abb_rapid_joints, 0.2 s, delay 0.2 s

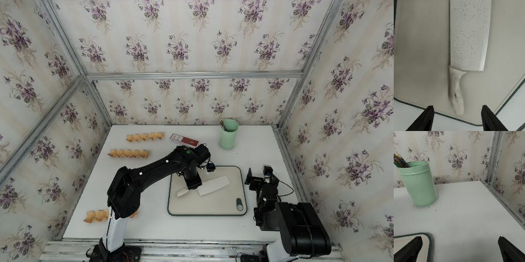R joints 1 90 11 69 7 3, 361 -313 121, 98 -10 -17, -11 -99 -3, 90. L joints -44 120 102 -67 -1 20, 304 9 99, 7 -5 -100, -90 -43 -5, 56. Camera -108 -53 916, 67 6 -74, 6 -100 -2
T_ROB_R: MoveAbsJ [1.2,90.2,10.8,69.0,7.3,3.4], vmax, fine, tool0;
T_ROB_R: g_MoveTo 90.4;
T_ROB_L: MoveAbsJ [-44.3,119.6,101.9,-67.2,-0.8,20.5], vmax, fine, tool0;
T_ROB_L: g_MoveTo 55.9;

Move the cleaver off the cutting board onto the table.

T_ROB_L: MoveAbsJ [-45.0,123.6,103.7,-69.9,0.0,21.2], vmax, fine, tool0;
T_ROB_L: g_MoveTo 55.3;
